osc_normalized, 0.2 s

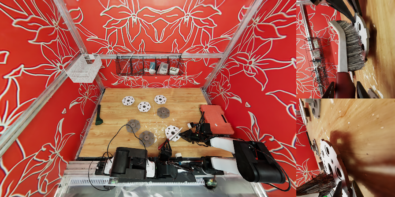R 209 -185 27, 32 75 -58, -24 -53 -82, 15. L 139 -58 77, 95 -28 -15, -10 17 -98, 30. Camera -60 64 791, 64 1 -76, 0 -100 -1

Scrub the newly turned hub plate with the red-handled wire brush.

[0.002, -0.001, 0.000, 0.000, 0.000, 0.000, 0.75, 0.070, -0.068, 0.001, 0.005, 0.000, 0.004, 1.00]
